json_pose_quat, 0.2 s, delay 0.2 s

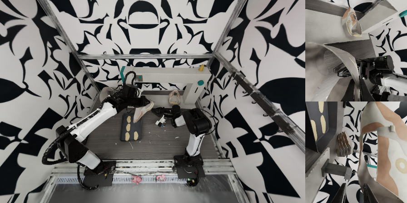R 346 -78 151, 27 96 -1, -24 8 97, 25. L 346 -42 272, 36 -73 -58, -33 -68 65, 6. Camera -71 -41 802, 62 -5 -78, -7 -100 1
{"right": {"position": [0.346, -0.078, 0.151], "rotation": [0.184, 0.007, 0.711, 0.679], "gripper": 0.025}, "left": {"position": [0.346, -0.042, 0.272], "rotation": [0.390, 0.885, -0.080, 0.239], "gripper": 0.006}}

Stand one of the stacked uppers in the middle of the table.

{"right": {"position": [0.364, -0.050, 0.158], "rotation": [0.185, 0.019, 0.709, 0.681], "gripper": 0.023}, "left": {"gripper": 0.000}}
